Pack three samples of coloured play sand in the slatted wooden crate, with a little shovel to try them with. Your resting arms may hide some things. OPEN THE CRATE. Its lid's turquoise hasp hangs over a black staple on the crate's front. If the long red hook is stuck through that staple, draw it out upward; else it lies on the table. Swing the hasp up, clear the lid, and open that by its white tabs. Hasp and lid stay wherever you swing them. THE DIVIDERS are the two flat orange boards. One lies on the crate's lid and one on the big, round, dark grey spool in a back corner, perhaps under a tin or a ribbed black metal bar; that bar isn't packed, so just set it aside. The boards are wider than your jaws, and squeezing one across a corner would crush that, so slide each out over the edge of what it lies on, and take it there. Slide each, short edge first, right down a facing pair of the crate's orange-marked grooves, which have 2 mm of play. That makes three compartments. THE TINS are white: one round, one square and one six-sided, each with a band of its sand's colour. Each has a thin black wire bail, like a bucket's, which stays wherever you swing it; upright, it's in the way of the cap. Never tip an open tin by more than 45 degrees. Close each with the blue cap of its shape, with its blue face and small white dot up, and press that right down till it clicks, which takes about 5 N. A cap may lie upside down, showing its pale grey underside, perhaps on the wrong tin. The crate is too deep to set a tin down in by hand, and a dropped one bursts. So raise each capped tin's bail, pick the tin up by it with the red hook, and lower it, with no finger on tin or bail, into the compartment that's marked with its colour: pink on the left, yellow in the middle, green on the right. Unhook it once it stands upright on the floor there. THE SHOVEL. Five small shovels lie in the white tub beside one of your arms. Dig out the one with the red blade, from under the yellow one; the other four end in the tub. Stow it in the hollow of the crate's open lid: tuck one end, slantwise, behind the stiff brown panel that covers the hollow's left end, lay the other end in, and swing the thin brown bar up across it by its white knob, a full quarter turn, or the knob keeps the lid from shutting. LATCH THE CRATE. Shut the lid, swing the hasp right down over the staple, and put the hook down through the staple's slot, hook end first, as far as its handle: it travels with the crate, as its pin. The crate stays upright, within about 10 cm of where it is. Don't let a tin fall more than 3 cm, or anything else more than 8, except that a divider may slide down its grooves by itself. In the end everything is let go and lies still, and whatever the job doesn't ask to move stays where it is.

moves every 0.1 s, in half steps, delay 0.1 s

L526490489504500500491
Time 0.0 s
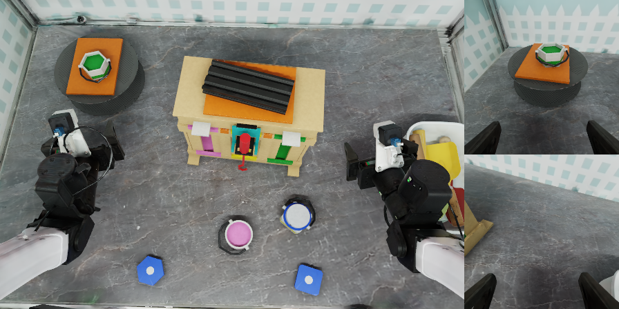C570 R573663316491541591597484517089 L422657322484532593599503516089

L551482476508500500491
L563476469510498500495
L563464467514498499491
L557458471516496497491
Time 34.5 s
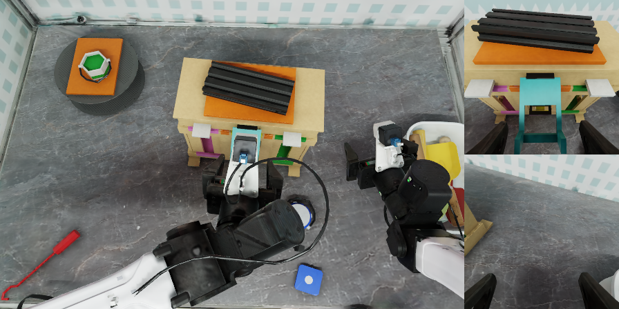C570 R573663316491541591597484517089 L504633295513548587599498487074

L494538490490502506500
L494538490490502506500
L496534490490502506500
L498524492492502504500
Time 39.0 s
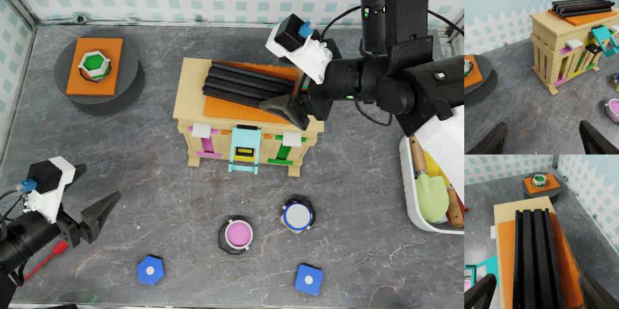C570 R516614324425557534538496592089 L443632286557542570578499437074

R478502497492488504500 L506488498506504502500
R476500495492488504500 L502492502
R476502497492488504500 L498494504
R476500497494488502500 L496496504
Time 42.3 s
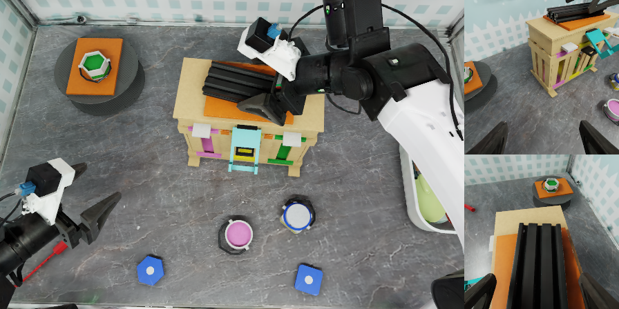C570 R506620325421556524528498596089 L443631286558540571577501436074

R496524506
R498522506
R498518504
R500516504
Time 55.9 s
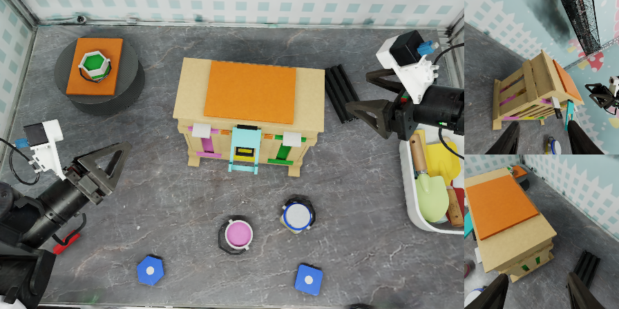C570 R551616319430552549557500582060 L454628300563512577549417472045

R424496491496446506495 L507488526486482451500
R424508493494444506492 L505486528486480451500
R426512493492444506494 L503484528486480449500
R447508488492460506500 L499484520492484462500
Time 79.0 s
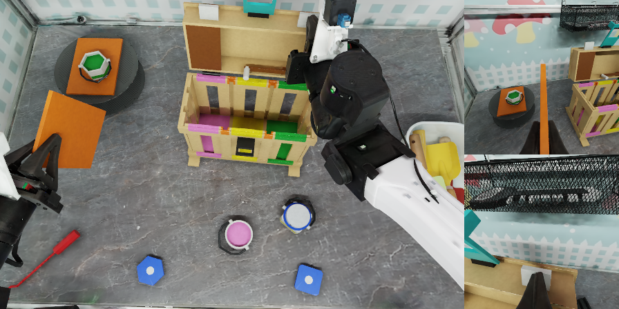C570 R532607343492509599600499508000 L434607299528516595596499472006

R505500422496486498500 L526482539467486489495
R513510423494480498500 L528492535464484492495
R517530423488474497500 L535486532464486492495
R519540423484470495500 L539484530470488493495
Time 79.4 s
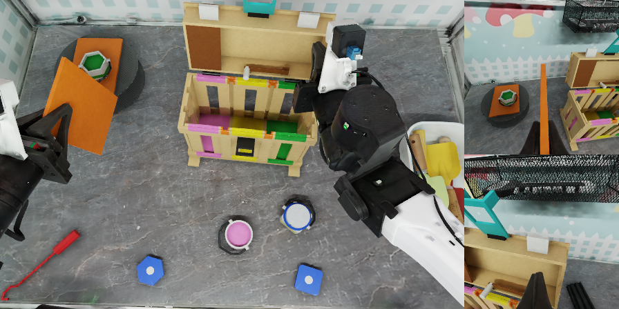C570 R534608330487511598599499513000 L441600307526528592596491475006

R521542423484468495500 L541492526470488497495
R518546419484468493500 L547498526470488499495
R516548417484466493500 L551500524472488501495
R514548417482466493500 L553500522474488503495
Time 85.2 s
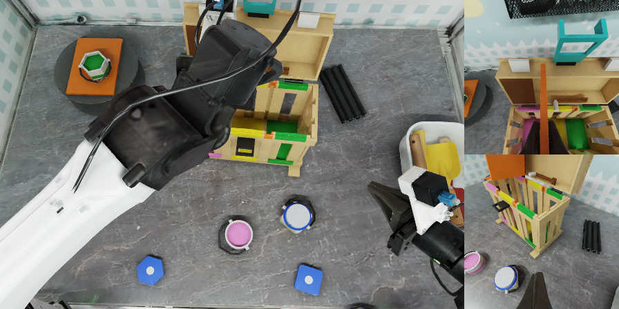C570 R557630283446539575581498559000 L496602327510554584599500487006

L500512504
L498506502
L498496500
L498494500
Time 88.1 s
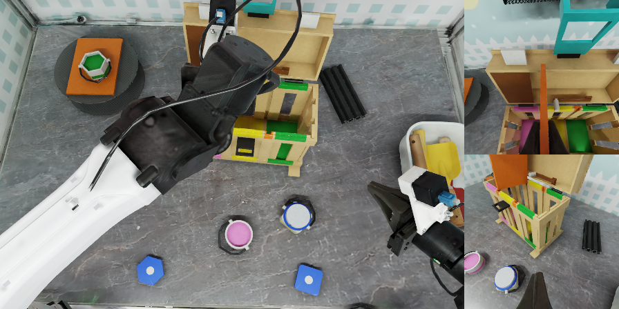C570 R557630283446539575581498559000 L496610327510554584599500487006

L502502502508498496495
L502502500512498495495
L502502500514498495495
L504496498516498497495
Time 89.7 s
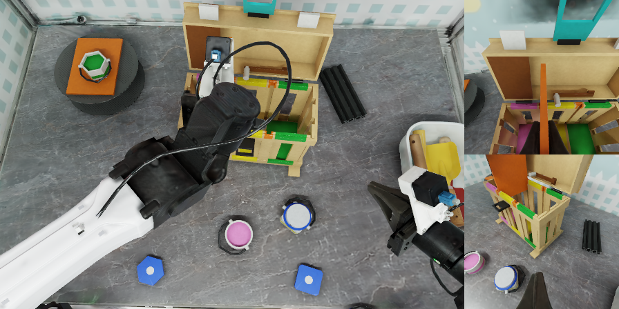C570 R557630283446539575581498559000 L496616324513543589599499486006

L498494496
L498494496
L498494496
L498494498
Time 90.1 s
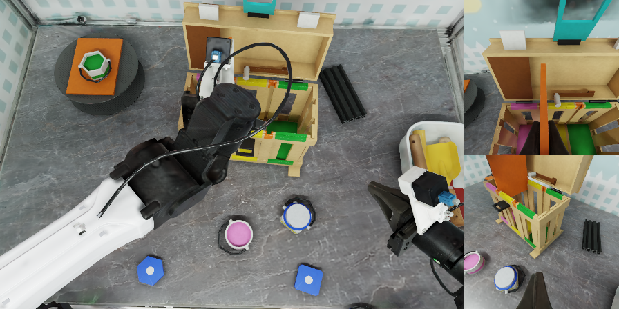C570 R557630283446539575581498559000 L496616324512542590599499487006

L498496498
hold
hold
hold
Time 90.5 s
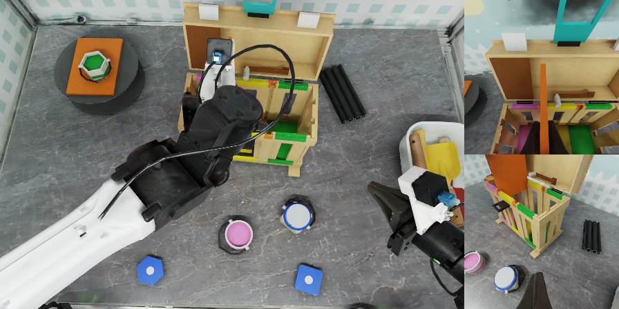C570 R557630283446539575581498559000 L496615324511542590599500488006

hold
L500510502502500500495
L502522502506500498495
L504522502
L504524504
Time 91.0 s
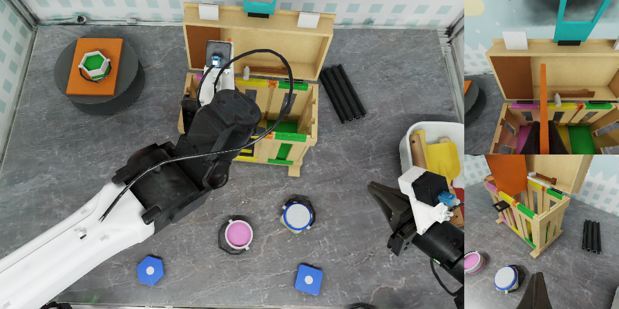C570 R557630283446539575581498559000 L496618323512540591599499488006

L504520504
L504522504
L504524504
L504524504500500502495
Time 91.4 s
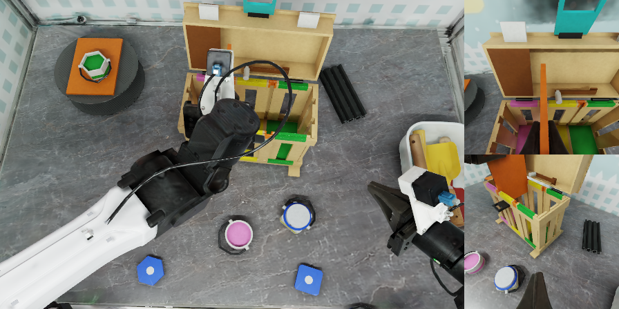C570 R557630283446539575581498559000 L496620323511539591599500488006

L504524502
L504524504
L502524504
L502524504
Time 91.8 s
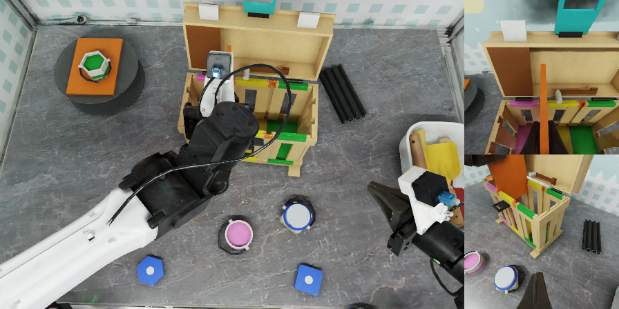C570 R557630283446539575581498559000 L496620323511538592599500488006

L504524504
L504524504
L502524504
L502524504
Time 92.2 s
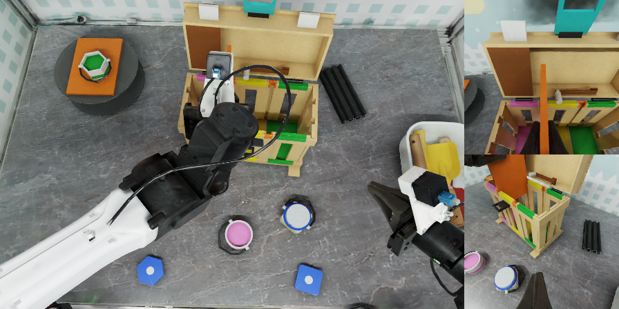C570 R557630283446539575581498559000 L496620323511538592599500488006

L504524502
L504524502
L504524502
L500512502498500502495
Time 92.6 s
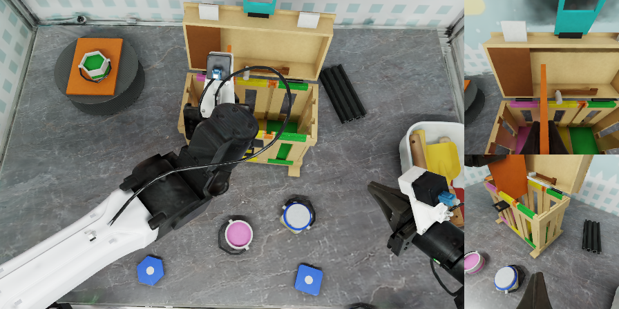C570 R557630283446539575581498559000 L496620323511537592599500488006

L498500500500500500495
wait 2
L498502500500500500535
L498502500500500500535
L500502500500500500524
hold
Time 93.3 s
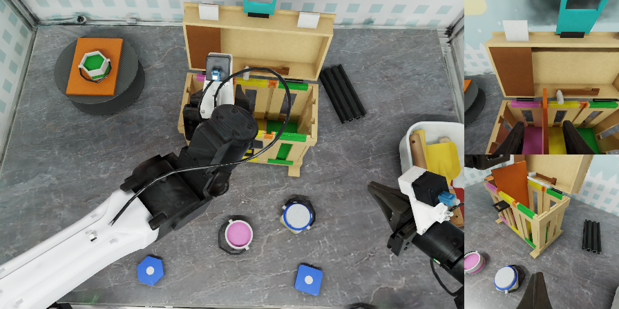C570 R557630283446539575581498559000 L495620323510537592599500489039

hold
hold
hold
hold
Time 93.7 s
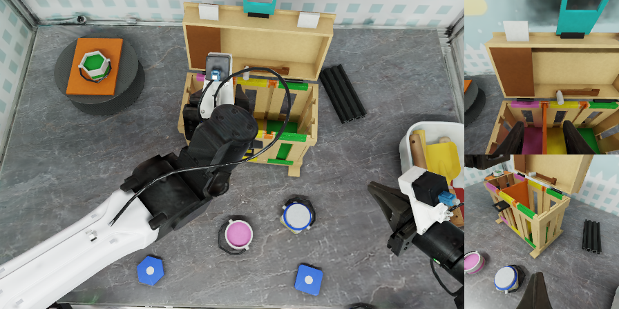C570 R557630283446539575581498559000 L495620323510537592599500489040

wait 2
L499484474496502502500
L494470450492502504500
L466476463486500503507
L441488489482496499507
L425512519478492497512
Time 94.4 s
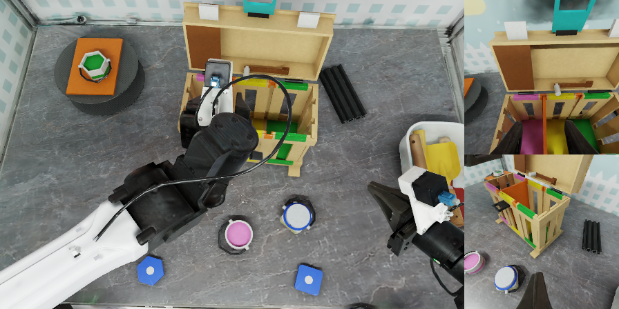C570 R557630283446539575581498559000 L490617319510541591599500488048

L422534536474490497508
L429544535472492497500
L461532520478498495500
L463530520480498495509
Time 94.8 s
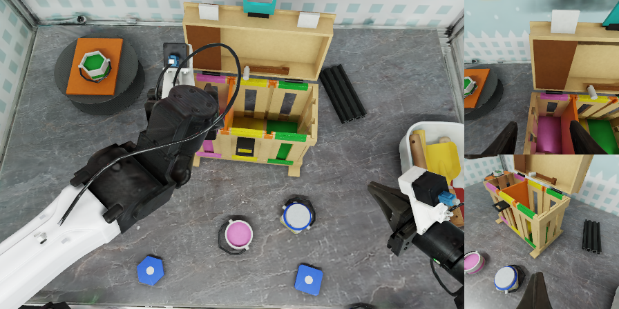C570 R557630283446539575581498559000 L478621324504550587600500495054

L457530526480496495509
L443534535478494495505
L453528530482494497500
L457536530480496497508
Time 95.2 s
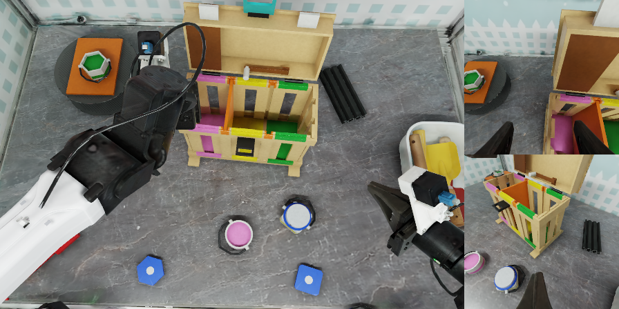C570 R557630283446539575581498559000 L468623329501555583600497500062

L457546532478498499508
L446552538474496499505
L453544530478496499500
L455542528478496499509
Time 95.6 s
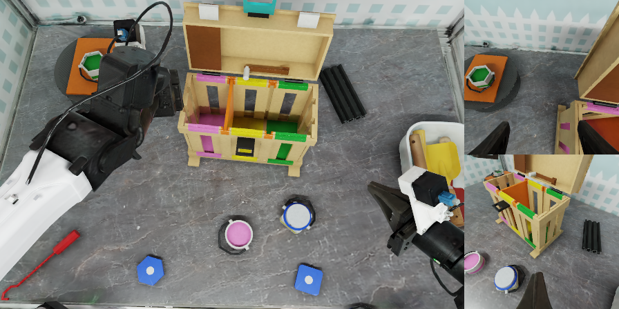C570 R557630283446539575581498559000 L459628334498562578600496506070

L455542530478498499508
L446546538476496499505
L453544530478496501500
L453546526476496501509
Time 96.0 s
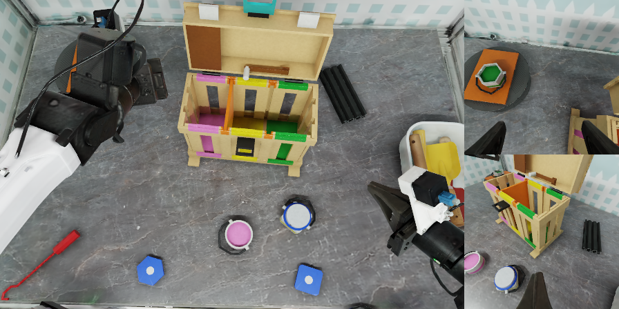C570 R557630283446539575581498559000 L449632340494569572599497511081

L451546528476498499508
L441548535474496499500
L449544526478496499500
L451548524476496499500
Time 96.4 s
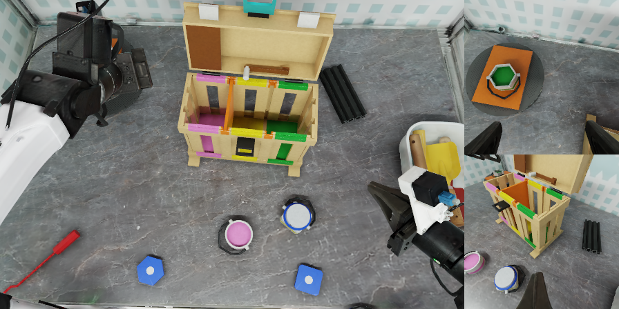C570 R557630283446539575581498559000 L440635345491574567599497516086

L451548526474496499500
L445548534474496497500
L451548524476496497500
L457548516478496499500
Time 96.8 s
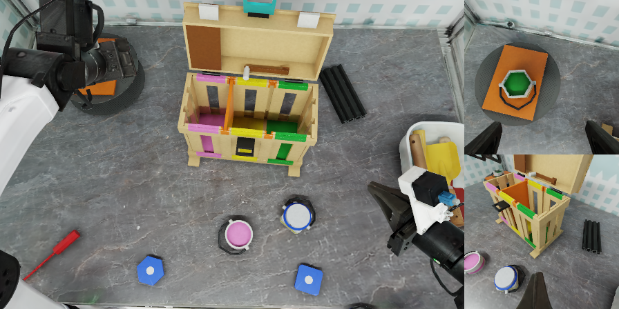C570 R557630283446539575581498559000 L431639351489578561598498520086

L468544511480498499500
L473538515482500497500
L473536515482498497500
L474536511484498497500
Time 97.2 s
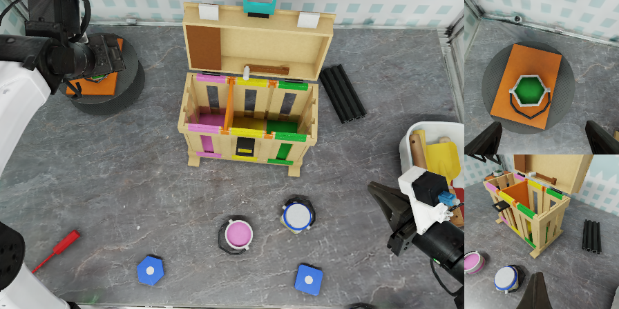C570 R557630283446539575581498559000 L425641354488582556597499523086

L480534507484500499500
L486536503486500499500
L488534505486500499500
L486534505486500497500
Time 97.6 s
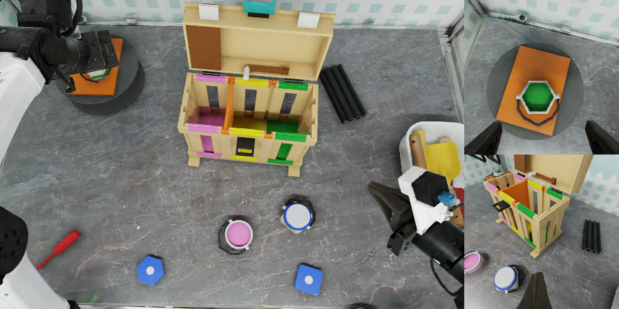C570 R557630283446539575581498559000 L423642355487583554597500523086

L484532507488498497500
L488532503488498497500
L494530500488500499500
L498530498490500498500
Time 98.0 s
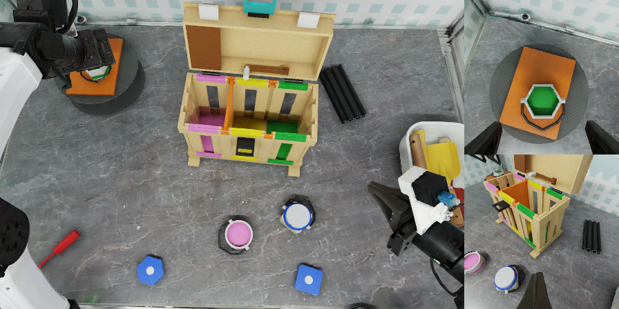C570 R557630283446539575581498559000 L421643356487584553597500524086

L500528498490500498500
L500528498490500498500
L500528498490500498500
L500526498492500498500
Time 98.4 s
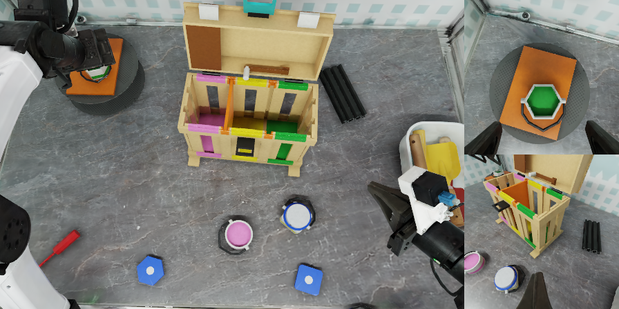C570 R557630283446539575581498559000 L421644356487585551597500524086

L500516498494500498500
L498504498
hold
hold
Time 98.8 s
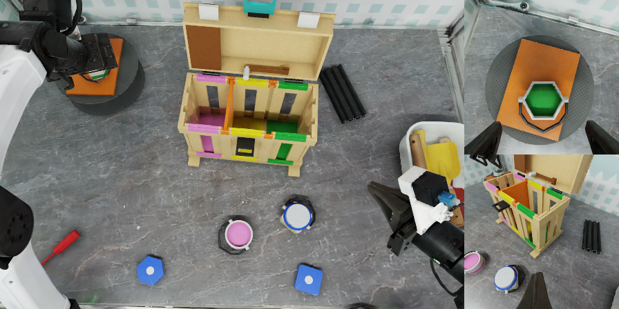C570 R557630283446539575581498559000 L421647356488586549597500524086

hold
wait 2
L499516514
L497528524504500500500
L495532528
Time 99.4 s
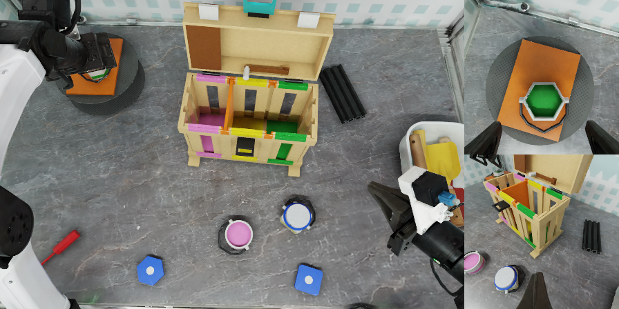C570 R557630283446539575581498559000 L421648357488586549597500524086

L495536526
L495530524
L497526522
L497522516
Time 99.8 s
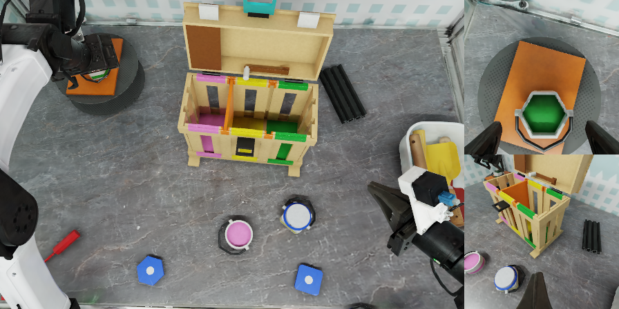C570 R557630283446539575581498559000 L420652360488586549597500525086

L497520514
L497520512
L497524512500502500500
L497528512
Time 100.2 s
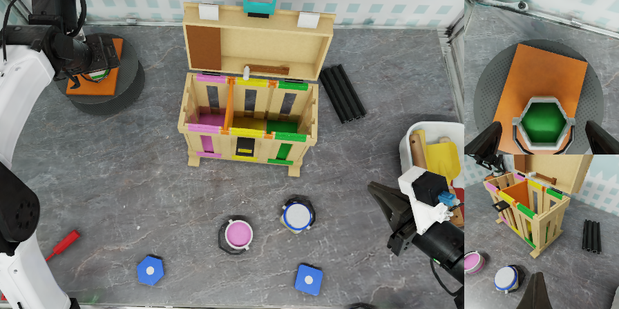C570 R557630283446539575581498559000 L420654361488586550597500524086

L497530512
L499518512
L501506512
L500500510
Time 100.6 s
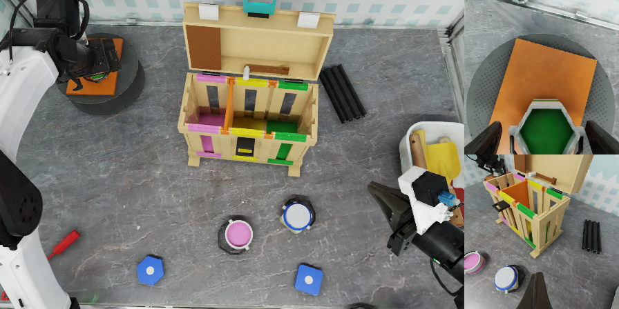C570 R557630283446539575581498559000 L419658361488587548597500524086

L500500510
L500500508
L500500508
L500502506
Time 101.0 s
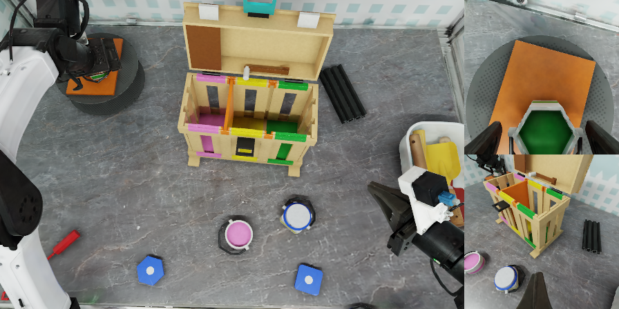C570 R557630283446539575581498559000 L419657362488586549597500524086

L500504504
L500504502
L500506498
L500506496
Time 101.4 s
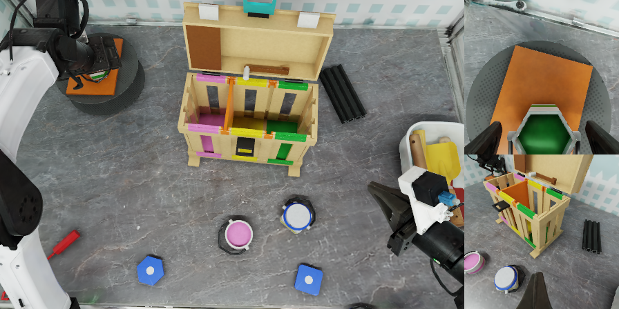C570 R557630283446539575581498559000 L419657363488586550597500524086

L500506496
L500504496
L500504496
L500504496
L500504496
L500504498
hold
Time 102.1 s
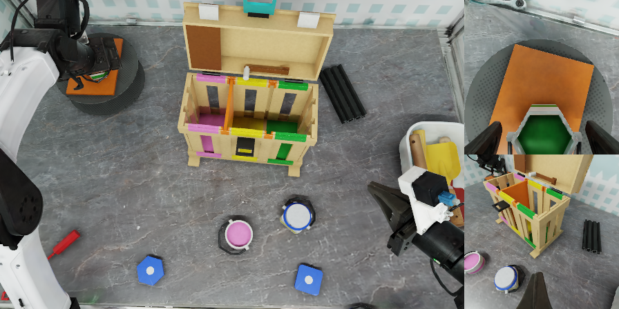C570 R557630283446539575581498559000 L419658363488586550597500524086

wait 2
L500500500500500500495
L500500500500500500495
L500500500500500500490
L500500500500500500490
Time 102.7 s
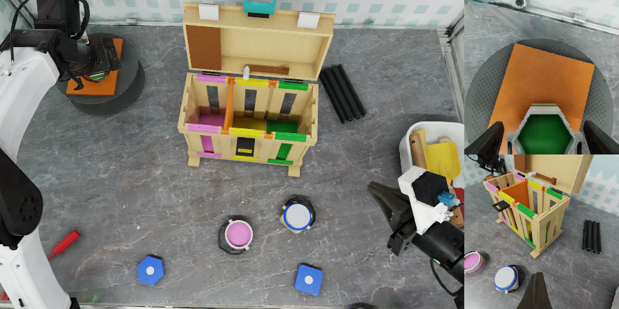C570 R557630283446539575581498559000 L419658363488586550597500524077

L500500500500500500490
L500500500500500500490
L500500500500500500490
L500500500500500500495
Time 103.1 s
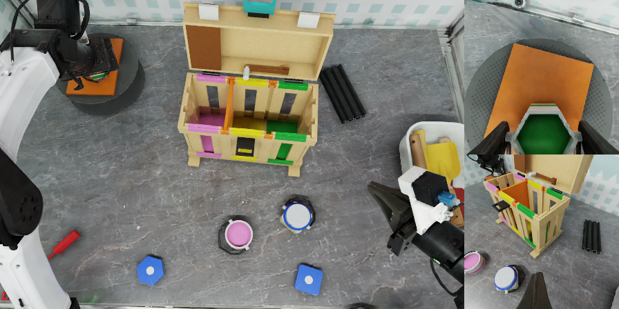C570 R557630283446539575581498559000 L419658363488586550597499524071

L500500500498500500495
L500500500500500500495
L500500500500500500505
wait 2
L500472496
L502444494
L517440469502504500500
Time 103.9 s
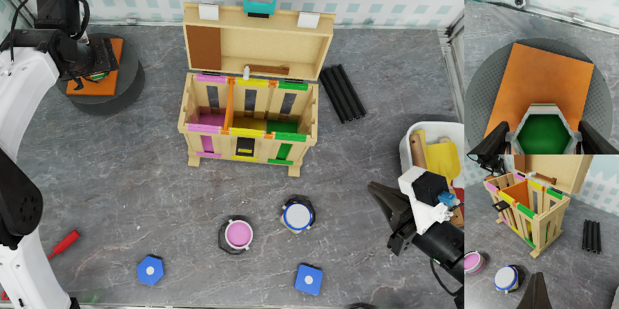C570 R557630283446539575581498559000 L419657362488587548597500524071

L532440451508508500500
L534448448510508500500
L538436446514510499500
L543438442514512499500
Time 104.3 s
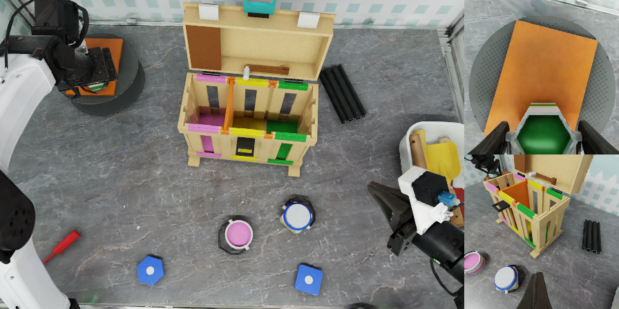C570 R557630283446539575581498559000 L421657353489589545598501522071

L541442442516512499500
L541436440518512499500
L541438440518512499500
L540440446518510499500
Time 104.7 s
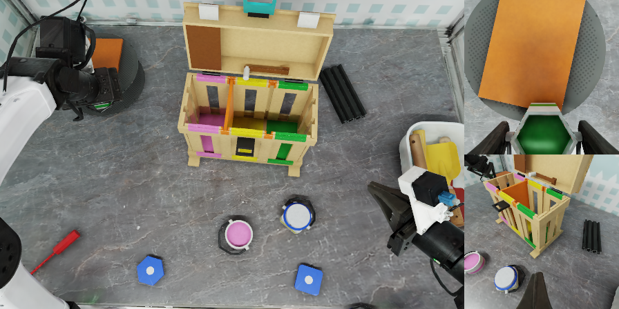C570 R557630283446539575581498559000 L426656340492590543599501516071

L540442444518510499500
L539444442518510499500
L535448442518510499500
L537450440518510499500
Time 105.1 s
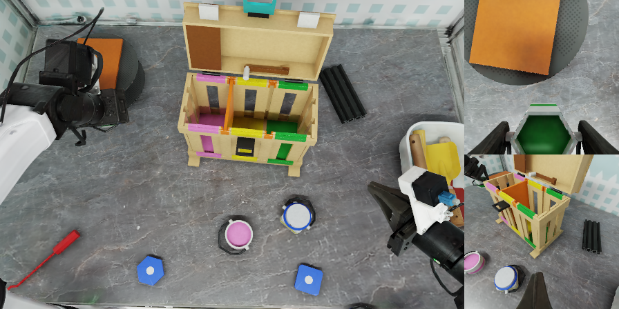C570 R557630283446539575581498559000 L432655328494590543599501510071

L539452440518508497500
L536456448518506497500
L538462448518506497500
L540470444518506499500
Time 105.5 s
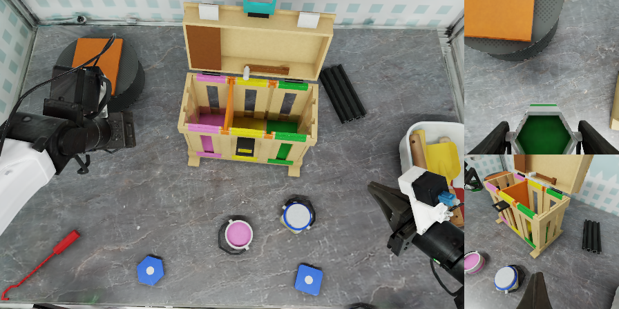C570 R557630283446539575581498559000 L438654317498590544600501504071

L536472454516504499500
L540478456518504497500
L542482458518504497500
L536486462518502497500
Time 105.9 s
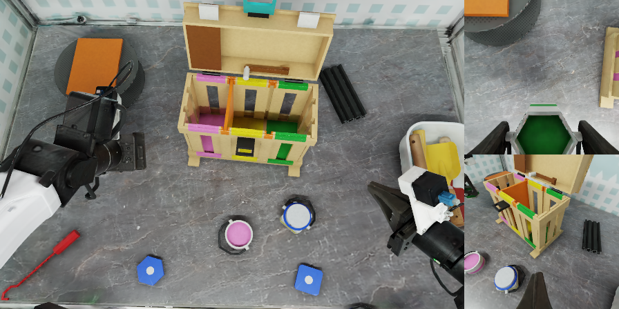C570 R557630283446539575581498559000 L445656305501589545600501496071

L545492466518504497500
L549496472518504495500
L547496474518504495500
L549500474518504495500
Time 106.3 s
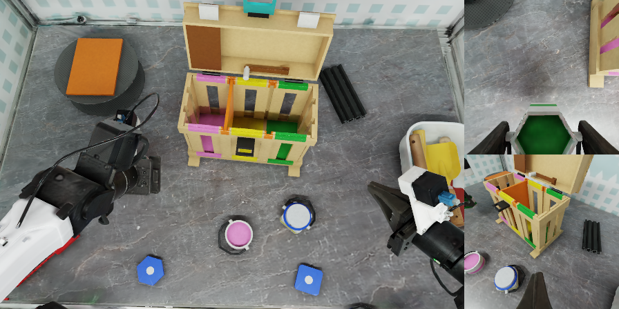C570 R557630283446539575581498559000 L453661297504590544599501489071

L551502474520502493500
L551502476520502493500
L553504476518502491500
L553502478518502491500
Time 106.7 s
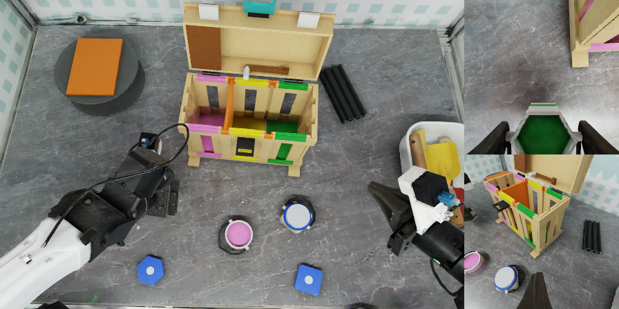C570 R557630283446539575581498559000 L460667290506590544599501483071

L553502480518502491500
L547506484516502491500
L538506492516498493500
L528508497514496493500
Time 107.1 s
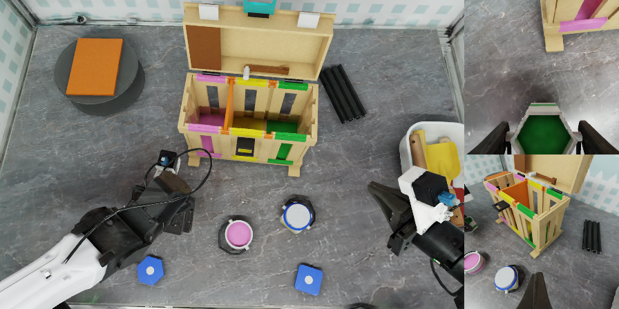C570 R557630283446539575581498559000 L468671284510589545597500477071

L520500503514496495500
L512498509512496493500
L509498514512494495500
L507500514512494495500
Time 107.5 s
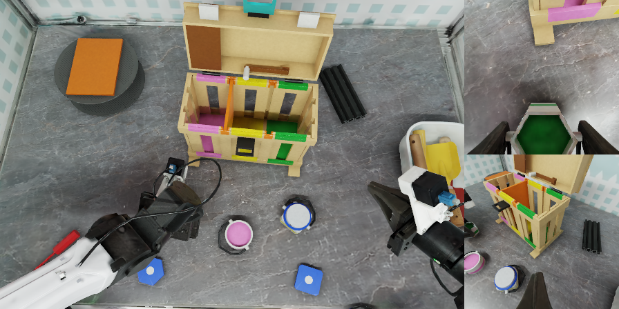C570 R557630283446539575581498559000 L469674284511588546597500477071

L504502510510496496500
L502500508510496498500
L502500508510496498500
L500504506508496500500
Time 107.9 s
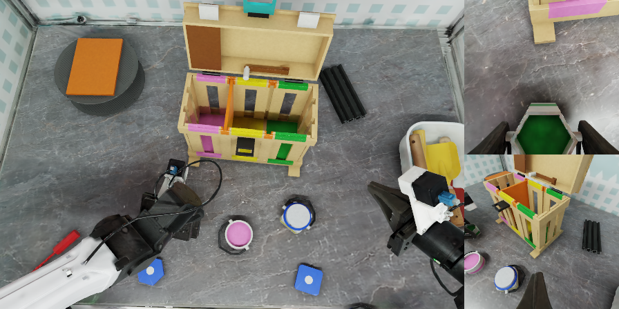C570 R557630283446539575581498559000 L469676284511588547597500477071

L500504504508496500500
L498504502506496500500
L496504498
L496504498
